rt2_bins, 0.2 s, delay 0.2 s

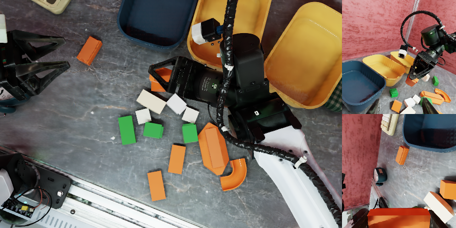R 311 83 149, 5 84 -53, 25 -53 -81, 63. L 255 254 234, 61 -79 1, -76 -59 27, 49. Camera 154 22 743, 14 4 -99, 36 -93 2

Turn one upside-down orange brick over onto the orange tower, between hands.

0 130 117 129 149 159 133 197 141 86 118 128 129 99 122
